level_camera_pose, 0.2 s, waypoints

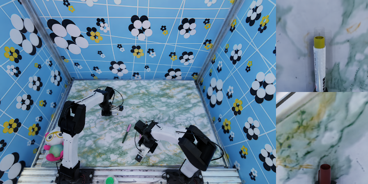R 52 881 240, -11 98 -16, -83 0 56, 12. L -216 882 491, 0 100 0, 10 0 -99, 9. Camera 895, 0 78 62, 100 0 0
R513720310489598484417500556012 L446721373500600500510500401009

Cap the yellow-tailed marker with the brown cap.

R510709310480596480431501572000 L446720372500600500511500401000
